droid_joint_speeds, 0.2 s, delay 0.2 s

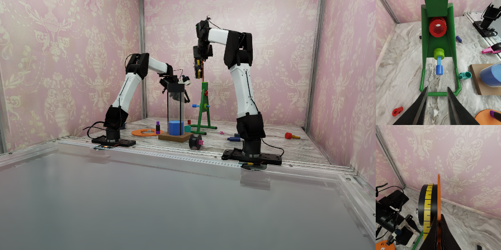R joints 43 110 126 -37 23 4, 442 19 412, 89 30 -34, 34 -94 8, 5. L joints -9 125 115 -75 53 87, 409 100 173, -8 -80 -60, -99 13 -4, 34. Camera -796 -343 273, 92 33 -19, 34 -94 0

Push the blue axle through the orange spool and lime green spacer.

[0.00, 0.00, 0.00, 0.00, 0.00, 0.00, 1.00, 0.00, 0.00, 0.00, 0.00, 0.00, 0.00, 0.64]
